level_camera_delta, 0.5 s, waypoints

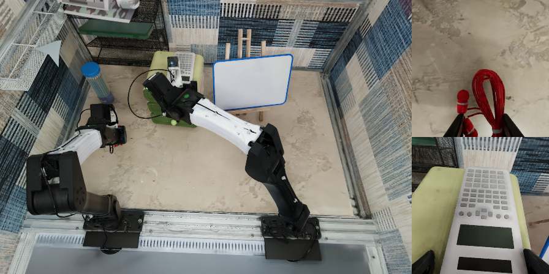R -87 660 571, 2 46 89, 100 -4 -1, 91. L -337 855 469, -5 89 46, 99 -1 13, 35. Camera 907, 1 88 48, 100 -1 0

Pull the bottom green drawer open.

R462578423509512504479 L497481522509502502495
